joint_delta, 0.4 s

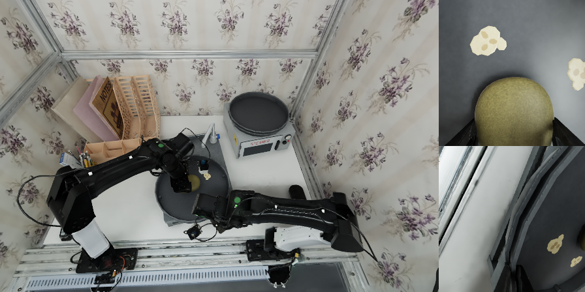R joints 73 67 51 -57 15 -51, 105 -84 129, 35 21 -91, 77 49 41, 5. L joints -46 101 82 -58 11 34, 240 14 125, 3 -28 -96, -99 -17 2, 68. Camera -151 -71 844, 62 -6 -78, -7 -100 2

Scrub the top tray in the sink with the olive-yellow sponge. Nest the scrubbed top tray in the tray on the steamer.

R500500500500500500495 L506498500492494504459
